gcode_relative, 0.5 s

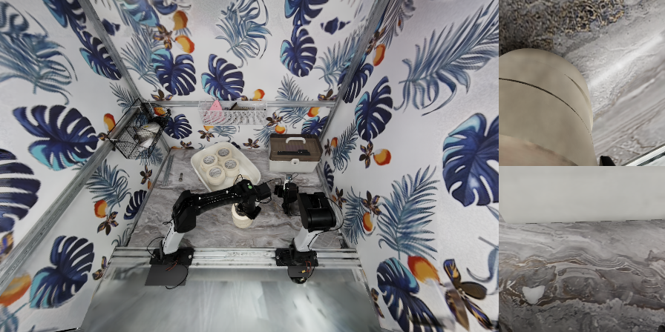R 391 -294 45, 88 -6 -47, -7 -100 0, 93. L 176 -75 95, -3 -3 -100, -59 -80 4, 22. Camera -152 -79 891, 64 1 -77, 1 -100 0

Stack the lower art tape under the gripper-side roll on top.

T2 G91 G1 X-0.7 Y-0.3 Z-1.1 A0.1 B0.1 C0.0 S0.0
